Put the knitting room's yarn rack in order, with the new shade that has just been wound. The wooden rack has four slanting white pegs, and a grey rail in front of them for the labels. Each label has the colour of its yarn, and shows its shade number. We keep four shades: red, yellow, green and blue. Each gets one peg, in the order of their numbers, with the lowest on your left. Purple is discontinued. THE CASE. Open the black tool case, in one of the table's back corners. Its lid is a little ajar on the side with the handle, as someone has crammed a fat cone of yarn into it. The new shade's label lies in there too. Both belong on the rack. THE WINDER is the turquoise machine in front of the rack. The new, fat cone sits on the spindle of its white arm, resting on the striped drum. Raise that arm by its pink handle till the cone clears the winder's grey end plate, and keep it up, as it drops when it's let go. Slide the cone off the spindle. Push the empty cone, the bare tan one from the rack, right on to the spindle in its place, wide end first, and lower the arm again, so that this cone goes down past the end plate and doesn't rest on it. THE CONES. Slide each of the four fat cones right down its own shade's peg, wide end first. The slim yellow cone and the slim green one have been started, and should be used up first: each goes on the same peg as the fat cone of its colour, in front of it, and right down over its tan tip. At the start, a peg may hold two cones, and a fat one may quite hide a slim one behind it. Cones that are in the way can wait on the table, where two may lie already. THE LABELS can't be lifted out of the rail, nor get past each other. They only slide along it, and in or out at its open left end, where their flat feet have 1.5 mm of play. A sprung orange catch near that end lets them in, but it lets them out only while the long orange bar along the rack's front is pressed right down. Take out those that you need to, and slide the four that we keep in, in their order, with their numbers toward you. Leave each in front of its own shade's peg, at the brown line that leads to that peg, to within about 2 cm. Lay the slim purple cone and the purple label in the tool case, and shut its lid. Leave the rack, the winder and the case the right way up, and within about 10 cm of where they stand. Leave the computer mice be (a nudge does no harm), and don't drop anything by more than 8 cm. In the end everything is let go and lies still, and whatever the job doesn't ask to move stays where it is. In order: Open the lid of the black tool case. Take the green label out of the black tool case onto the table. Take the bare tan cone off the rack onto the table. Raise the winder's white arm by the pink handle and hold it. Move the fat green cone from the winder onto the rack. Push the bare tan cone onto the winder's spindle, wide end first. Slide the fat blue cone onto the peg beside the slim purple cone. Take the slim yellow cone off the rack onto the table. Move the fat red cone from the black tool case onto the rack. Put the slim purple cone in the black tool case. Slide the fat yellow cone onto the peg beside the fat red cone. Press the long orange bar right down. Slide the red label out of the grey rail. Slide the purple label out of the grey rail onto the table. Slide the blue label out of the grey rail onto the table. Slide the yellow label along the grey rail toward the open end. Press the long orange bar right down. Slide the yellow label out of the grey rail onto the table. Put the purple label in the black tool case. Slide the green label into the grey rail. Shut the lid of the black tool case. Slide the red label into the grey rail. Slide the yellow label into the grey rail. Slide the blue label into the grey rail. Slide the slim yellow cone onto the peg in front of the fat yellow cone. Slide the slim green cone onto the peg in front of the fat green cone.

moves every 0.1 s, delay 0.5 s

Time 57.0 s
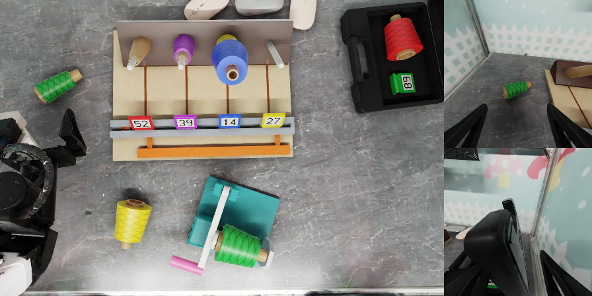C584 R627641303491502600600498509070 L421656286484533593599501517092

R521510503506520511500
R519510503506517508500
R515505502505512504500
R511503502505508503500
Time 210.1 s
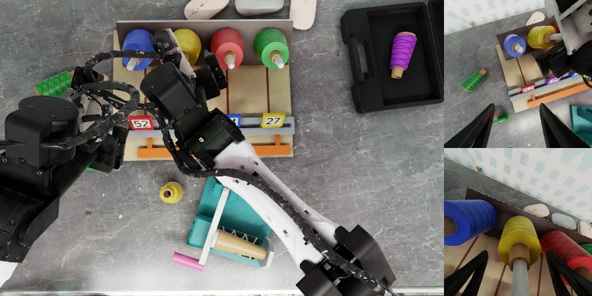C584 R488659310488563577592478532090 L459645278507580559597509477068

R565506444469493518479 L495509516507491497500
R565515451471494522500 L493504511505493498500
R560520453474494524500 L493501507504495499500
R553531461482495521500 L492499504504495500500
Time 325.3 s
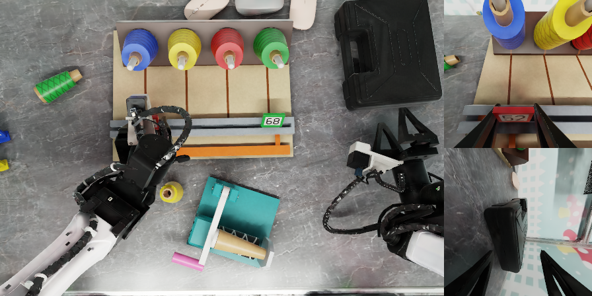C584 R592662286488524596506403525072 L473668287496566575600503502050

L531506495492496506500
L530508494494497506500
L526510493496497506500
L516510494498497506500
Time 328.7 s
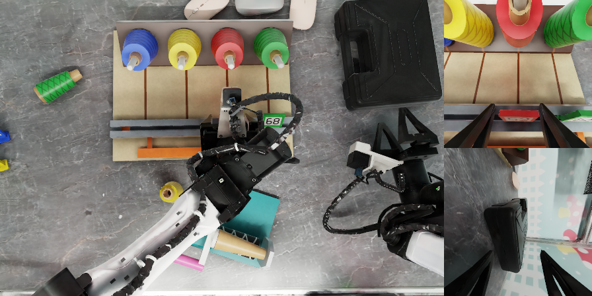C584 R592662286488524596506403525072 L510669287495573568600505503067

L429471479489496499510
L418472481487494498500
L413475482488494496500
L415478480489496494500
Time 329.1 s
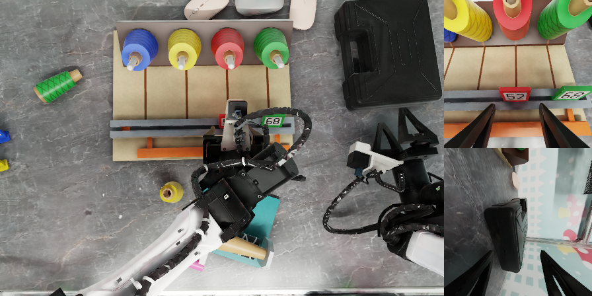C584 R592662286488524596506403525072 L509663280496574567600506500076

L416485478492497494500
L418490479495498494500
L419494480499499494500
L421497482502500495500
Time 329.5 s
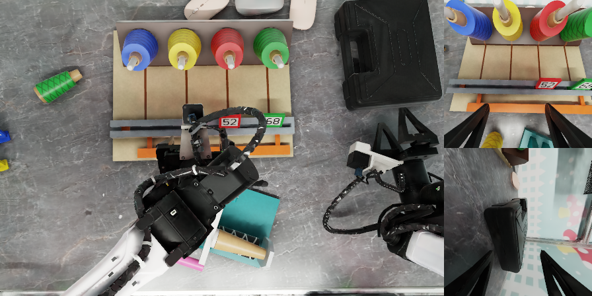C584 R592662286488524596506403525072 L486653275493580560600504507086

L424499486507501496500
L427500490511501497500
L428503493515502501500
L428503496518502504500
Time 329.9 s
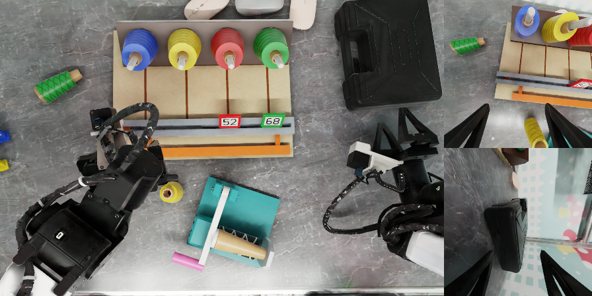C584 R592662286488524596506403525072 L457649268493583556599498515086

L428506498519501508500
L428507501520501511500
L436510502517501511500
L443511503514502510500
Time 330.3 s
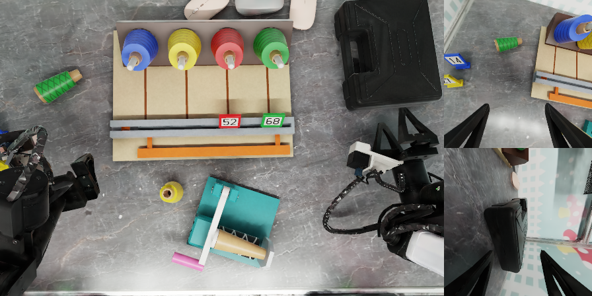C584 R592662286488524596506403525072 L427651262488579560597496524086

L461509509511503508500
L473509513509503505500
L490506515507505503500
L497505513505504501500
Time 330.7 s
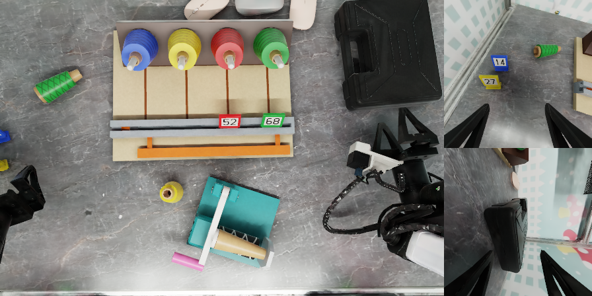C584 R592662286488524596506403525072 L399659256474571566593501536086

L500499509505503501500
L501497506505503500500
L502494505505503500500
L503496503504503500500
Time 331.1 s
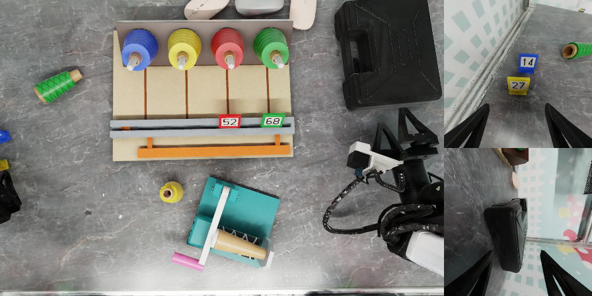C584 R592662286488524596506403525072 L388666256470569566592504538086

L503497502504502500500
L502496502504502500500
L502497502503502500500
L501497501
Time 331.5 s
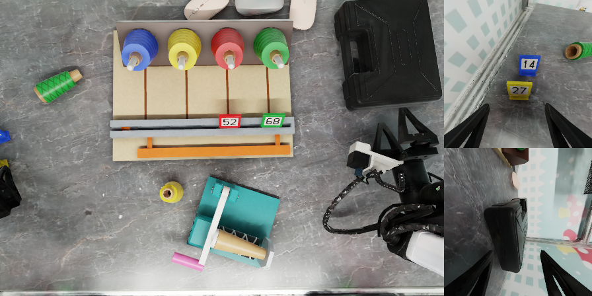C584 R592662286488524596506403525072 L387667258470568567593505537086

L501497501
hold
hold
hold
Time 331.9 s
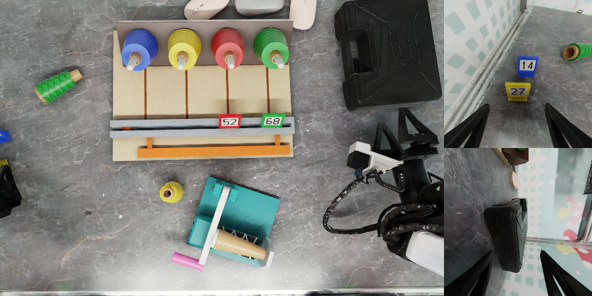C584 R592662286488524596506403525072 L388667258471567569593504536086

hold
hold
hold
L499500502
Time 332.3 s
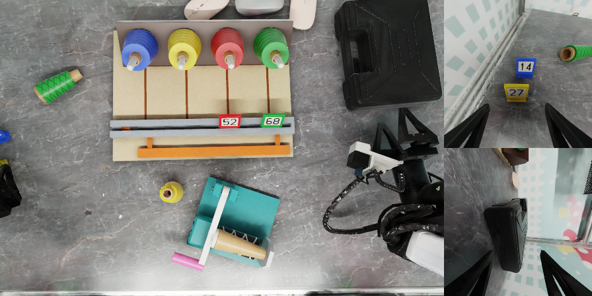C584 R592662286488524596506403525072 L388666258471565570594504535086

L497500505501501501500
L495503509
L493506513502501501500
L493508516
L492507519
L492506520
L493505521503500501500
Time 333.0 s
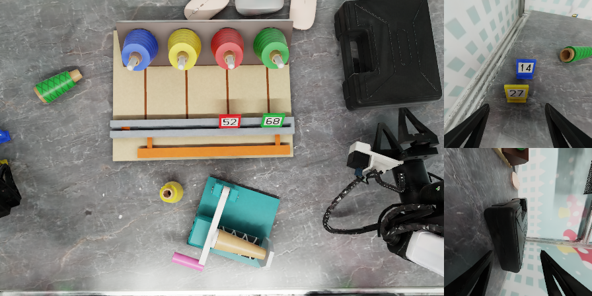C584 R592662286488524596506403525072 L388666259471565570594504535086

L494501519503500501500
L495499516502500501500
L496496513
L498496510
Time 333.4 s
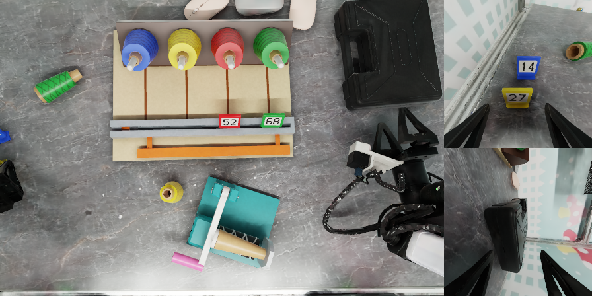C584 R592662286488524596506403525072 L386673261472567569594504534086

L498497509
L498497508
L498498507
L498497507
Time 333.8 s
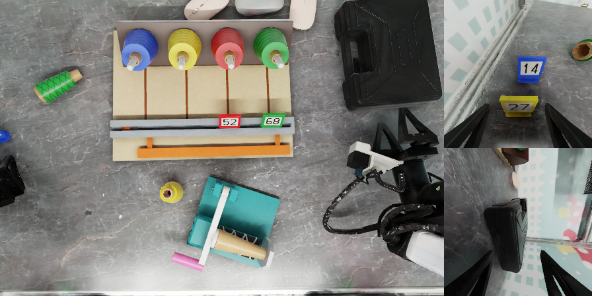C584 R592662286488524596506403525072 L385674264472567569594504534086

L499498506501499500460
L499499503500499500460
L499500501500499499460
L499500500500499499460
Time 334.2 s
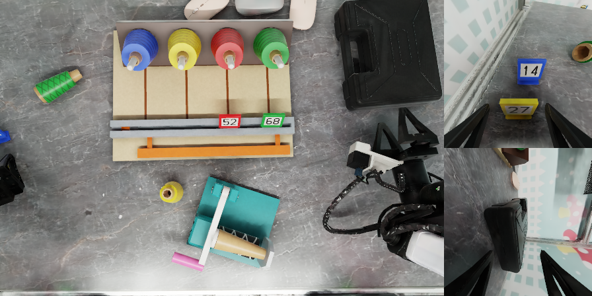C584 R592662286488524596506403525072 L385674265472566570594504534086

L499501499500499499460
L499501499500499500460
L499501499500499500460
L500500497498500499490
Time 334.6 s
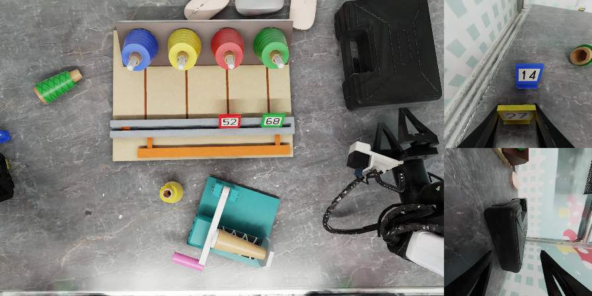C584 R592662286488524596506403525072 L385673266472565571594504533044

L502500495497500498490
L503493493496500498490
L505486492495500498490
L504471494497501499490
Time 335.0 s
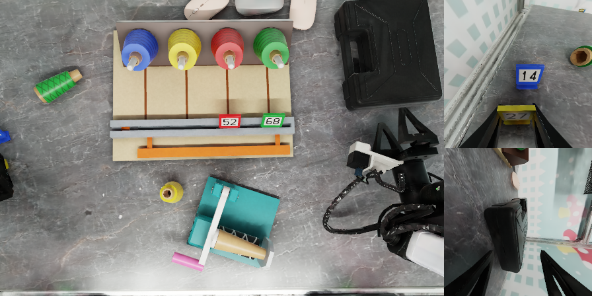C584 R592662286488524596506403525072 L385673266472565570594503534043

L504460497
L514463507500504500490
L525470514500507501490
L548492524500511500490
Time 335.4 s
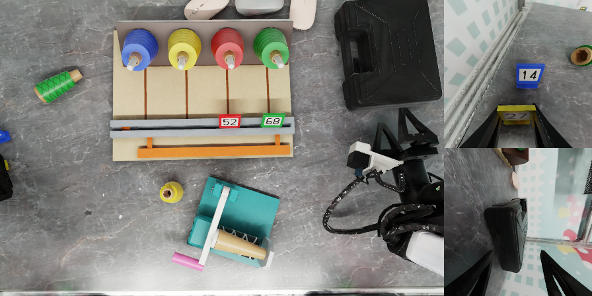C584 R592662286488524596506403525072 L385673266473567569594503534043

L561504531501512500490
L570516534501512499490
L570520534502510499490
L566515529503507500490
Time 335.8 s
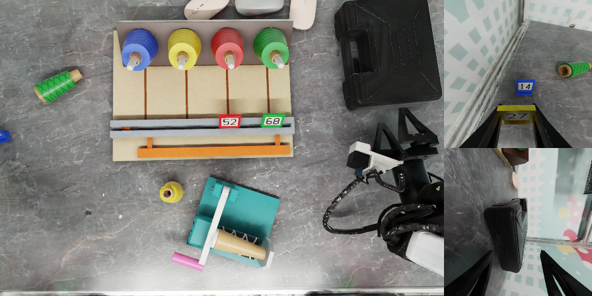C584 R592662286488524596506403525072 L387658270474564572595504531043

L564510524504506500490
L551501516505502500490
L540496509504500500490
L527494505504497500490
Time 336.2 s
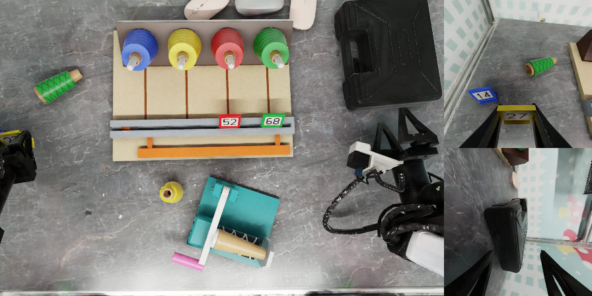C584 R592662286488524596506403525072 L411665279489568573599503512043

L521494504503497500490
L515496503502498500490
L512497502
L507498502
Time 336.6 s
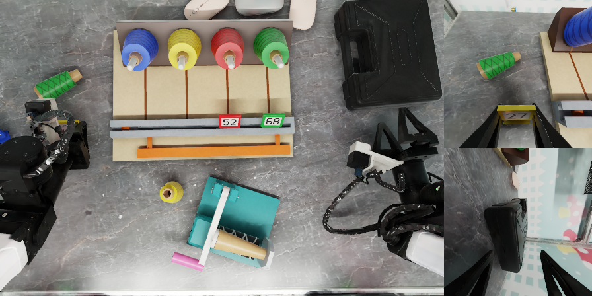C584 R592662286488524596506403525072 L432669284496568573600503502043

L503499502
hold
L499499501
hold
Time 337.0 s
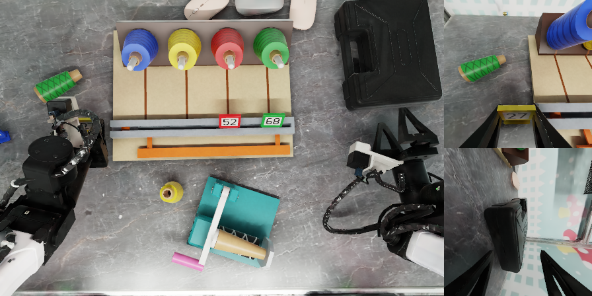C584 R592662286488524596506403525072 L439668285496566575600502503043

hold
hold
hold
hold
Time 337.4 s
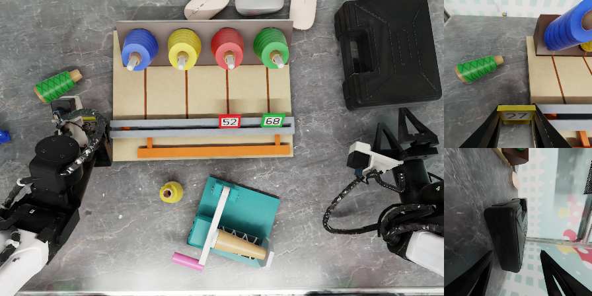C584 R592662286488524596506403525072 L440668285496566575600502503043

hold
hold
hold
hold
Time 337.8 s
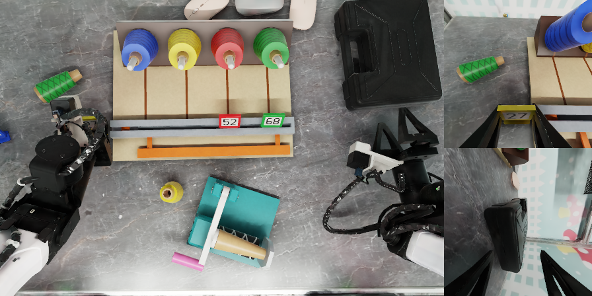C584 R592662286488524596506403525072 L440668286495566575600503504043

L502499499500502501490
L505499499501503501490
L508499499501503501490
L509499499
L506499500
L502499501
L501498501
L501498501
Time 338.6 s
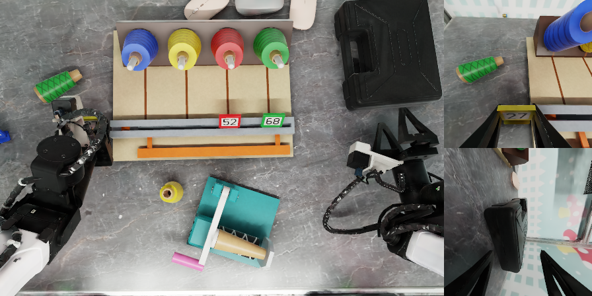C584 R592662286488524596506403525072 L441668285496566575600503503043

L500498501
L500498501
L504498501
L507499501500499500490
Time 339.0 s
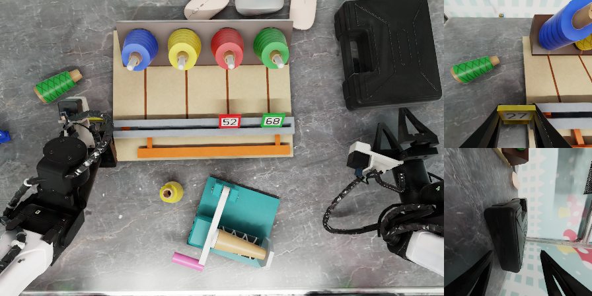C584 R592662286488524596506403525072 L442668285496566575600504502043

L511499501500500500490
L513500500
L508500499
L503500499
hold
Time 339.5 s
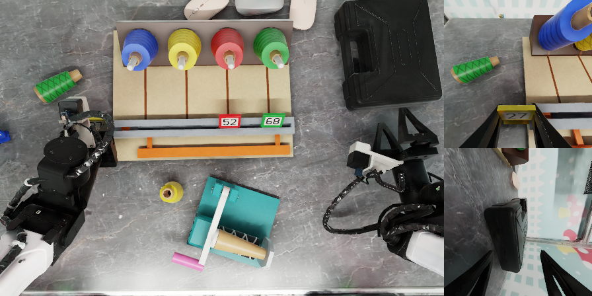C584 R592662286488524596506403525072 L443667285496565576600504501043

hold
hold
hold
hold
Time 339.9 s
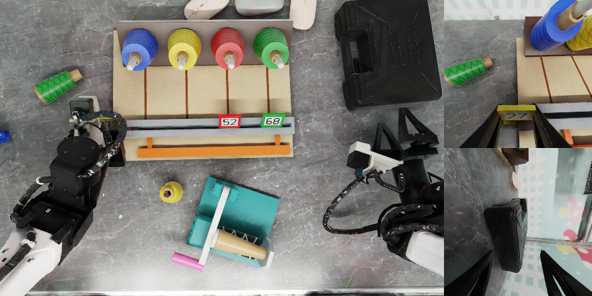C584 R592662286488524596506403525072 L447667286497565576600504500043

L499500500500500500514
L499500500500500500507
L499500500500500500505
hold
